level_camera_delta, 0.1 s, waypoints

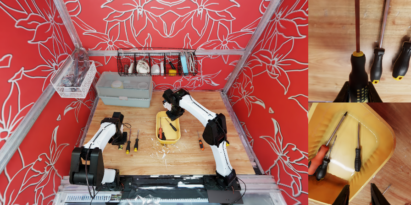R 132 765 510, 2 100 9, 82 -7 56, 30. L -215 821 356, 0 100 1, 100 0 5, 27. Camera 892, 0 76 65, 100 0 0

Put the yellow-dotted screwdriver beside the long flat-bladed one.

R498510497497496495501 L493511497504501497473
